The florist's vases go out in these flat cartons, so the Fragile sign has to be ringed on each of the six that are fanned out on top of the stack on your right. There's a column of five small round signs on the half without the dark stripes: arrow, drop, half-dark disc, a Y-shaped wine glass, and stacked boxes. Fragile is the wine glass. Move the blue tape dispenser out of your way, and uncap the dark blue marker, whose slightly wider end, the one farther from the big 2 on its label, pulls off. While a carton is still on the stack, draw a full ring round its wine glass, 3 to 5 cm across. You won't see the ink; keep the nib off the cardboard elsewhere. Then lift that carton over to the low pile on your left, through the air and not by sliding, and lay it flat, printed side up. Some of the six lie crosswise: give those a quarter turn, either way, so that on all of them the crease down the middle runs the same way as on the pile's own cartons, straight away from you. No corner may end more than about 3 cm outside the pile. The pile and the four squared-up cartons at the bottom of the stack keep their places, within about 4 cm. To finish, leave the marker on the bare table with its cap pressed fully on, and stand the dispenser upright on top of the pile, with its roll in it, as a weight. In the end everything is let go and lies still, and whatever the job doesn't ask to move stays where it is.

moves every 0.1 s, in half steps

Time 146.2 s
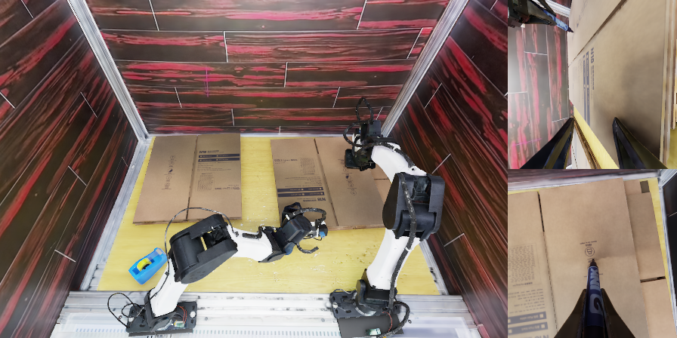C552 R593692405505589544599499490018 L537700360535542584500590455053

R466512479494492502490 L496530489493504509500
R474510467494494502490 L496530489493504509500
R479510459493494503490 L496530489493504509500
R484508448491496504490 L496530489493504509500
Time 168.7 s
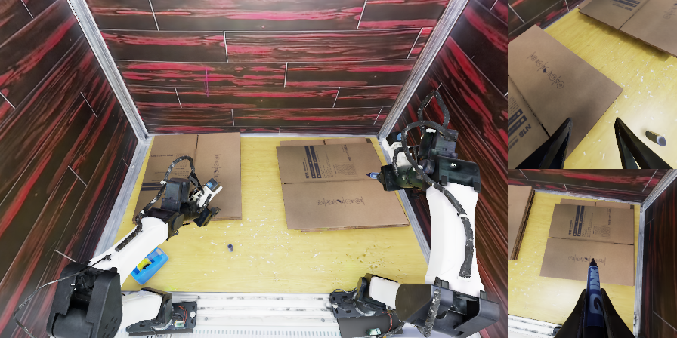C552 R590648358491582557599501514018 L463690360544571555571510430058

L558510522487488484500
L579510525484490481500
L558510522488492487500
L556510523490492487500
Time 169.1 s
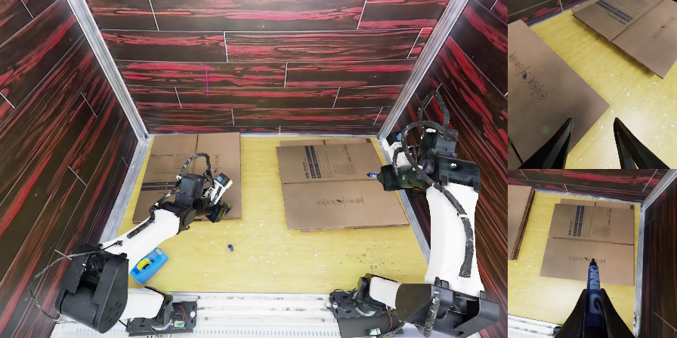C552 R590648358491582557599501514018 L474690362550570551574496433055

L563510522490490485500
L582512523486492480500
L562512520490494487500
L560510521490492485500
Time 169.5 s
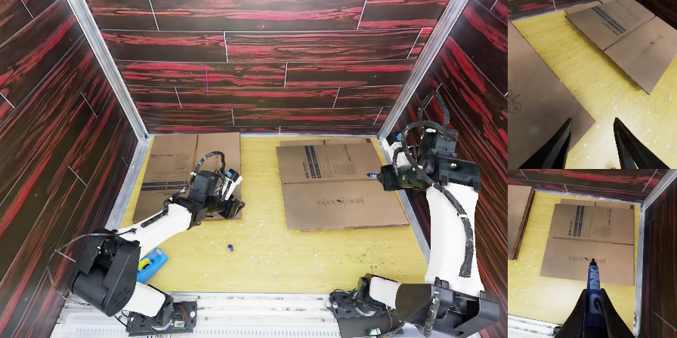C552 R590648358491582557599501514018 L485690364555569547575483436055

L569508522488492481500
L589510523487494477500
L569512516490496485500
L567512516489496483500
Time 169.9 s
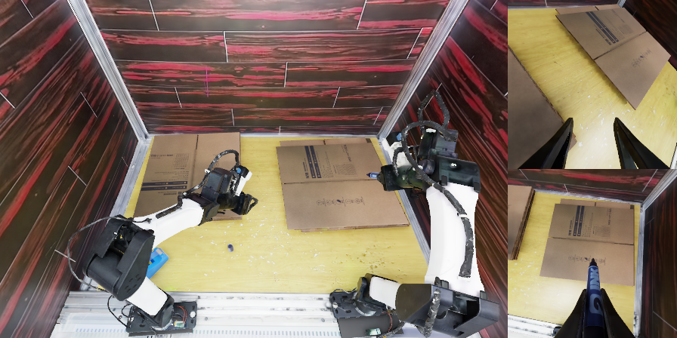C552 R590648358491582557599501514018 L496690366561566544575470441055

L572510519488496481500
L591512522487496477500
L571514515491498484500
L570514513491496482500
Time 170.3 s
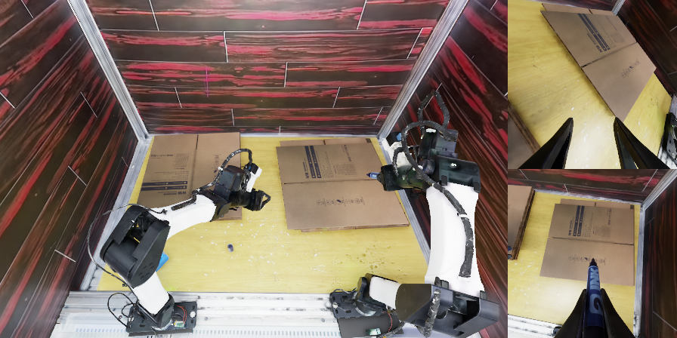C552 R590648358491582557599501514018 L507690368567562540572457445055

L574510518488494481500
L591512522487494477500
L571514515491498482500
L568518514491496482495
